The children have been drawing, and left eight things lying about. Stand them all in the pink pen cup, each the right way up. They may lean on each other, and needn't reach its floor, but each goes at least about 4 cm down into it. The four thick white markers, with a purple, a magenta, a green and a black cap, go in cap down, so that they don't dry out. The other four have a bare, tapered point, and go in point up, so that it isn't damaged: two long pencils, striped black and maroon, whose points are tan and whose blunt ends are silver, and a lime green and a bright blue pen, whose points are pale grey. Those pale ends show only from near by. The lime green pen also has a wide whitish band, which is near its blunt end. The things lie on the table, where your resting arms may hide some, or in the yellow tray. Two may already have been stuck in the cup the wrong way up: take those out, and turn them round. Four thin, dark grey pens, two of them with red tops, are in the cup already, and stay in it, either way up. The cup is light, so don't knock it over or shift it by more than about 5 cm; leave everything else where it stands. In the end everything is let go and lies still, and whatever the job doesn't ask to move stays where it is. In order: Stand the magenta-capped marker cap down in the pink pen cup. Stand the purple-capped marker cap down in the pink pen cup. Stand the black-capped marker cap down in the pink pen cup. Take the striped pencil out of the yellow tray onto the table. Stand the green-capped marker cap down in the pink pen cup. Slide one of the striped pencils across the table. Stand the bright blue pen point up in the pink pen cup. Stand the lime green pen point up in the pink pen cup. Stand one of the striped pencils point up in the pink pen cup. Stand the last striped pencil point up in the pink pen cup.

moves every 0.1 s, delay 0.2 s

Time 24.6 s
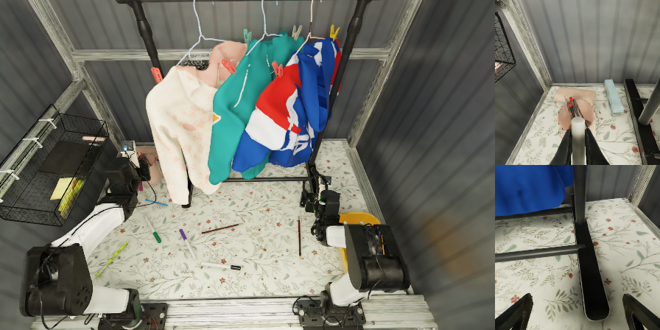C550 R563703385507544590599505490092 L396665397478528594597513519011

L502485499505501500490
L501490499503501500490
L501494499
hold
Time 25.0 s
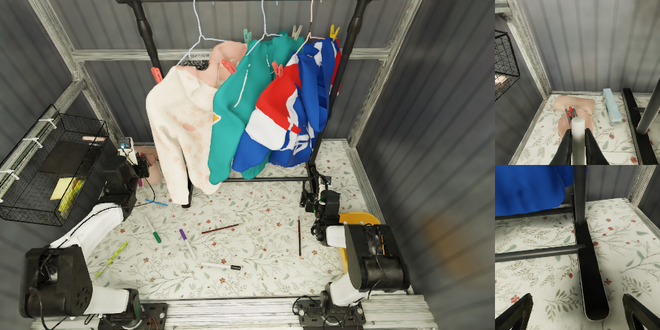C550 R563703385507544590599505490092 L396660397479522595598512518011

hold
L500503499
L500502499
L500502499
L500503499
L500503499
L500503499
L500503500
L500503500
L499503500
L500503500
L500503500
L500502500
L500502500
L498500511503500501490
L497498523507500502490
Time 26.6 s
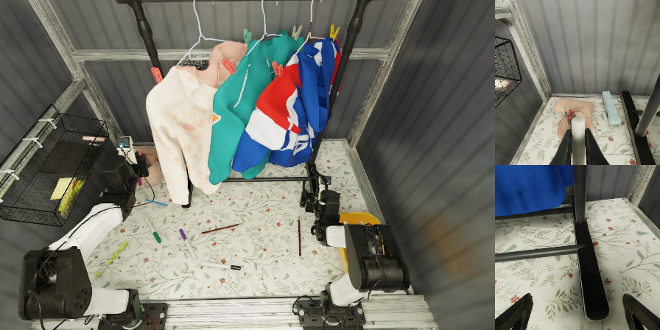C550 R563703385507544590599505490092 L396659397480521596598511518011

L495496537512500503490
L493494546516500504490
L492488548519500504490
L493484548521500504490
L493482547523500505490
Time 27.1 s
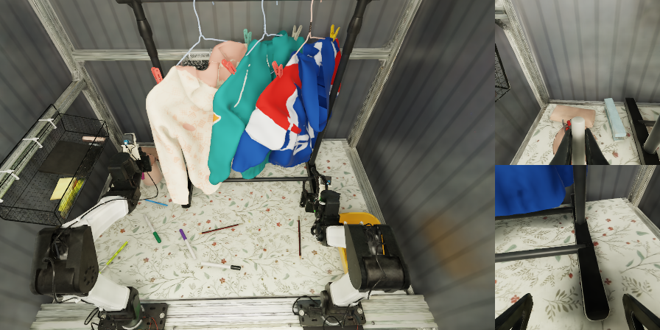C550 R563703385507544590599505490092 L395662408479515597597512519011

L495484536520501504490
L495499524514501504490
L495511514510501503490
L496522506507500502490
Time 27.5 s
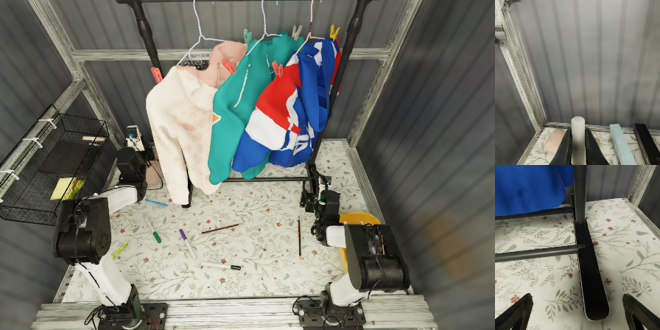C550 R563703385507544590599505490092 L393662421479499598597511521011

L497533501505500502490
L498538495503501501490
L498539492
L497533493
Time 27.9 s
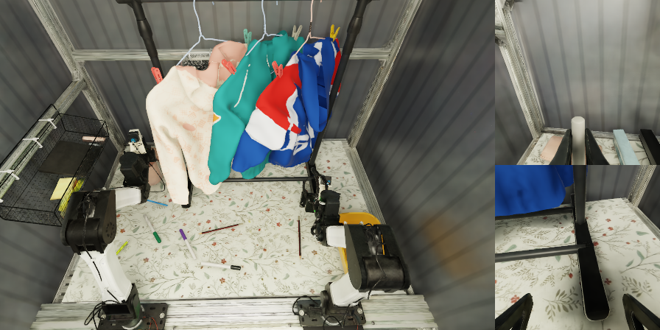C550 R563703385507544590599505490092 L392667423479493597597511522011

L498527493
L499524494
L499525494
L499525495
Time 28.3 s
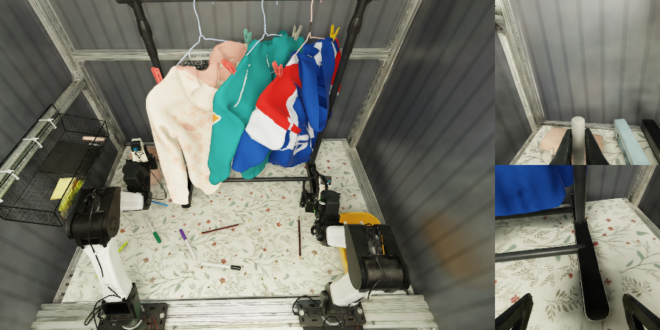C550 R563703385507544590599505490092 L391675422479492597597511522011

L499523495
L499521495
L499521496
L499523496
